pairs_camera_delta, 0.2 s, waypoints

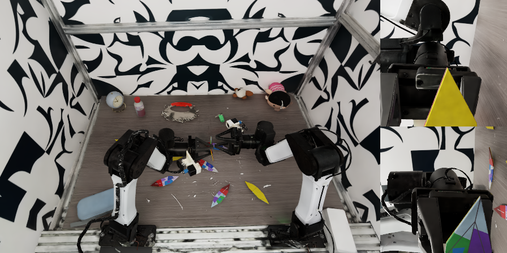R 115 61 871, -100 0 3, 2 63 78, 65. L 78 94 867, 100 2 4, -4 69 72, 32. Camera 882, -1 -60 -80

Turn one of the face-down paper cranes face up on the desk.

R: position x=-4 y=-2 z=-3 rotation rx=+0.7 ry=-0.8 rz=+0.0 grip=-1 | L: position x=-2 y=-10 z=-14 rotation rx=+5.6 ry=+2.5 rz=-0.3 grip=-6
